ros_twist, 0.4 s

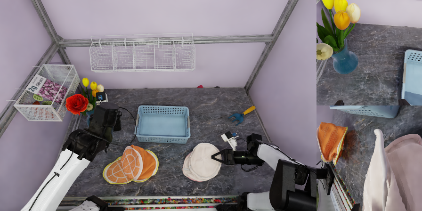R 218 -218 100, 22 85 -48, 27 -52 -81, 21. L 310 251 325, 83 19 -53, 18 -98 -6, 55. Camera -101 49 892, 63 0 -78, -2 -100 -1

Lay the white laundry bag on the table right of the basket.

right_twist: {linear: {x: -0.006, y: -0.010, z: -0.024}, angular: {x: -0.22, y: -0.01, z: -0.09}}
right_gripper: {position: 0.038}
left_twist: {linear: {x: -0.043, y: 0.059, z: 0.086}, angular: {x: -0.08, y: -0.15, z: 0.29}}
left_gripper: {position: 0.056}
